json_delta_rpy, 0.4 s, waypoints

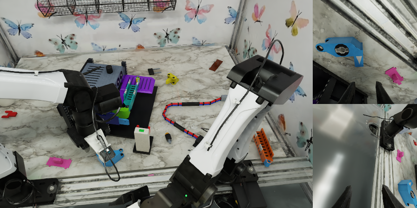R -112 15 91, 12 83 -54, 87 17 47, 50. L 105 98 86, 2 8 -100, -60 80 5, 34. Camera -307 -70 685, 69 -6 -72, -10 -100 -1

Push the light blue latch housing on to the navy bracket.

{"right": {"rotation": {"roll": 0.0, "pitch": 0.0, "yaw": -0.1}}, "left": {"position": {"x": -4.3, "y": -12.9, "z": 5.0}, "rotation": {"roll": -4.3, "pitch": 1.2, "yaw": -0.9}, "grip": 0.36}}
